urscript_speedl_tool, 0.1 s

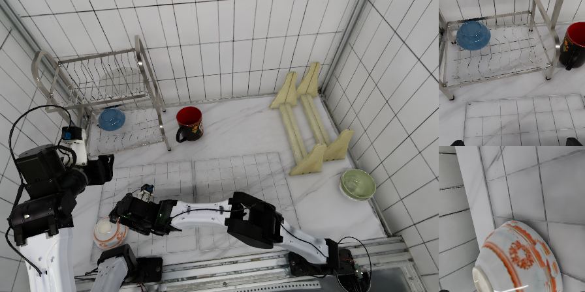R -340 798 236, -76 63 14, 62 78 -13, 89. L -348 555 330, -3 58 82, 100 0 4, 69. Camera 864, -2 83 55, 100 3 0

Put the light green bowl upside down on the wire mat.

speedl(in_tool([-0.003, 0.009, 0.003, -0.03, 0.02, 0.03]), a=5) # right
rq_move(8) # right
speedl(in_tool([0.000, 0.000, 0.000, 0.00, 0.00, 0.00]), a=5) # left
rq_move(62) # left
